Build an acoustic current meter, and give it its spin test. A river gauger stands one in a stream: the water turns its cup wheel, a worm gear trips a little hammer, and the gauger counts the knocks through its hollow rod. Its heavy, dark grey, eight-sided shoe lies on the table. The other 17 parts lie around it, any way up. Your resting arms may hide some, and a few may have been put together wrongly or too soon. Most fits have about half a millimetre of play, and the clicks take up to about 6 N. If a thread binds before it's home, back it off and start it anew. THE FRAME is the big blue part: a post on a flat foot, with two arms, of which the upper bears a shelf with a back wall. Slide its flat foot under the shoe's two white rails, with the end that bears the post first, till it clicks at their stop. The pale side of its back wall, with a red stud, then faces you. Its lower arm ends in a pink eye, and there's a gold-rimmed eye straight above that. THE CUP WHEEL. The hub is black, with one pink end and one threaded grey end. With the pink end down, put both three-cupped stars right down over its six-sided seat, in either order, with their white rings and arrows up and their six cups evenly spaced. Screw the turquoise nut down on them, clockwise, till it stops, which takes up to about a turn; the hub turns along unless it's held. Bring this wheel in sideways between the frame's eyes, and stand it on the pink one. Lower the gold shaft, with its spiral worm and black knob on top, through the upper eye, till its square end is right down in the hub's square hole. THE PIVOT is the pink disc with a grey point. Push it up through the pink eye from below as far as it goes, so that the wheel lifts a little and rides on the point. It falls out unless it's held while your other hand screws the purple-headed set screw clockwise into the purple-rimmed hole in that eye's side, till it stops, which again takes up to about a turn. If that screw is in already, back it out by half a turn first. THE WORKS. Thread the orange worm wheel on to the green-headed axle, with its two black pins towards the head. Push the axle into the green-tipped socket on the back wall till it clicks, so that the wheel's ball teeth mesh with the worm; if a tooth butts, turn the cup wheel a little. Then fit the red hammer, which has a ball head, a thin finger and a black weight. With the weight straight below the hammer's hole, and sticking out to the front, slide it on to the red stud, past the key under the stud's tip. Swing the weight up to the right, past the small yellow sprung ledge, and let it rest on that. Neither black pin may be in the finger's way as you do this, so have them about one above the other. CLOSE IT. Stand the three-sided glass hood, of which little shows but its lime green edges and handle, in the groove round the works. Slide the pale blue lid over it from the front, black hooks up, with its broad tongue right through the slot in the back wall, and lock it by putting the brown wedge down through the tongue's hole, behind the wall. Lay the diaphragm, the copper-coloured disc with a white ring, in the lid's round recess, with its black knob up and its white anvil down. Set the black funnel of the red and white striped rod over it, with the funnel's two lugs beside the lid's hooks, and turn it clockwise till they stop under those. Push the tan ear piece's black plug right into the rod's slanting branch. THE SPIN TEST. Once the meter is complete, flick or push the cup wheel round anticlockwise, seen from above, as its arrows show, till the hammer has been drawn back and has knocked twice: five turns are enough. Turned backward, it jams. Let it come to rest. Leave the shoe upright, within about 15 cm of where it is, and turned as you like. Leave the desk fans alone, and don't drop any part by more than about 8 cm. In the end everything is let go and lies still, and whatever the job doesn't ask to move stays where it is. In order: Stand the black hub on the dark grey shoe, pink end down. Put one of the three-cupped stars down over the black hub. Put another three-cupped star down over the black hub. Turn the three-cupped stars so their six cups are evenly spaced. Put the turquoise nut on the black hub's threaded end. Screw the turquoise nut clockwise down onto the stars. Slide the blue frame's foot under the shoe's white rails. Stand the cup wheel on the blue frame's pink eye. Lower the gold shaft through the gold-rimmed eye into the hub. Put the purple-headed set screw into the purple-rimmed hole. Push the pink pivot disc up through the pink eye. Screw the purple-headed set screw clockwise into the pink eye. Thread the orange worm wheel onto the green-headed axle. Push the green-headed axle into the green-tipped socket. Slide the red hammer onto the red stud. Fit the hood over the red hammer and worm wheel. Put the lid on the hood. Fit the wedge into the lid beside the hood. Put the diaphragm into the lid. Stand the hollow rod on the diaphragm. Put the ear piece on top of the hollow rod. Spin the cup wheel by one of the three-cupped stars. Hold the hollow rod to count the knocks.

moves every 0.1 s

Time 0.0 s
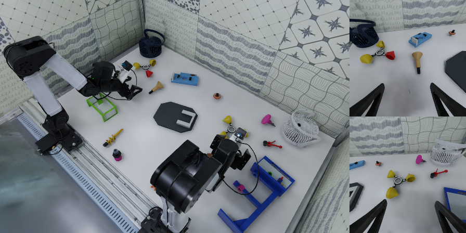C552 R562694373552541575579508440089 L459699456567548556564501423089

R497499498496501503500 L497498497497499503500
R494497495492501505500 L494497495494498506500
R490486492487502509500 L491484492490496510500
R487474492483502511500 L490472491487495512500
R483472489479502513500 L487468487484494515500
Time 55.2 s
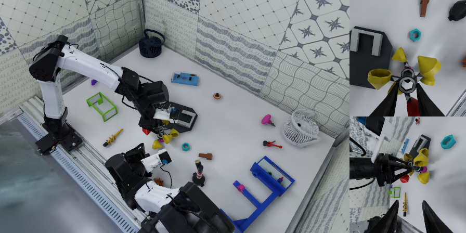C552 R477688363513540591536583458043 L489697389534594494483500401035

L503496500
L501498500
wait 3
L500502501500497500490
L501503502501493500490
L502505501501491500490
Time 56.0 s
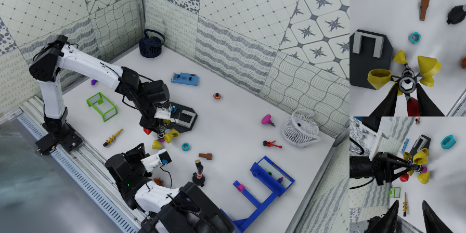C552 R477687363513540591536583458043 L490697389536593494484500401035

L502507501502490500490
L501508501501493501490
L499509501501495501490
L498507502501497501490
L498506503501497501490
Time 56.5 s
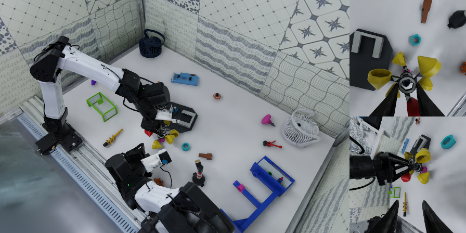C552 R477687363513540591536583458043 L491697388537593496488500401035

L497506503501497502490
L496506503501497502490
L496506503501497502490
L496506503
L496505502
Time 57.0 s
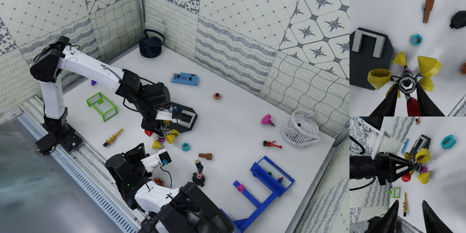C552 R477687363513540591536583458043 L491698389536593497490500400035

L497505501
L498503501
hold
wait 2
L501501500
L501502500
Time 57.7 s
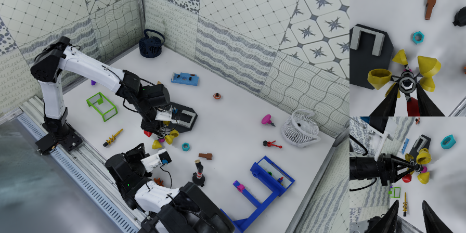C552 R477687363513540591536583458043 L490699389535593498491501400035

L501505500
L501507500
L500507500
L500506500
L500503500
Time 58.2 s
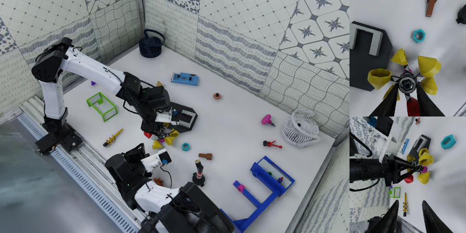C552 R477687363513540591536583458043 L490701389535594498491501400035

hold
hold
hold
L501501500
L501502500
L501505500
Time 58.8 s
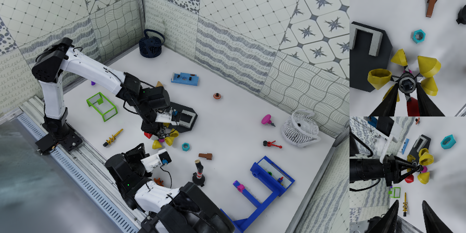C552 R477687363513540591536583458043 L490702389535593498491501400035

L501507500
L501508500
L501508500
L501506500
L501504500
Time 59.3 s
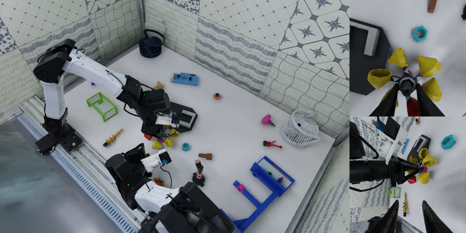C552 R477687363513540591536583458043 L490705389535594498491501400035

L501502501
hold
hold
hold
L499502501
hold
